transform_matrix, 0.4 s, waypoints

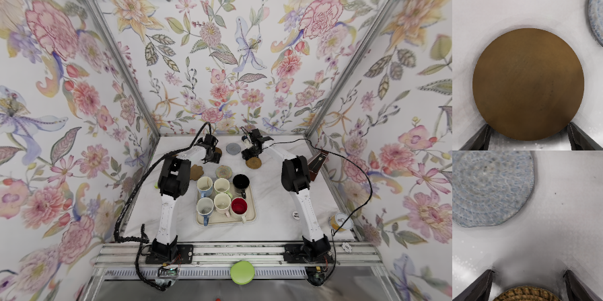R 550 -94 14, 36 22 -91, 52 -86 0, 78. L 520 150 14, 43 -11 -89, -24 -97 0, 78. Camera -62 60 793, 64 0 -77, 0 -100 0
right matrix: 0.777 0.519 0.356 0.550 0.472 -0.855 0.215 -0.094 0.416 0.001 -0.909 0.014; gripper: 0.078
left matrix: 0.869 -0.238 0.433 0.520 -0.211 -0.971 -0.109 0.150 0.447 0.003 -0.895 0.014; gripper: 0.078

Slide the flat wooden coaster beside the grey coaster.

right matrix: 0.812 0.499 0.303 0.504 0.466 -0.867 0.177 -0.122 0.351 -0.003 -0.937 0.006
left matrix: 0.878 -0.233 0.419 0.535 -0.208 -0.973 -0.106 0.148 0.432 0.006 -0.902 0.001
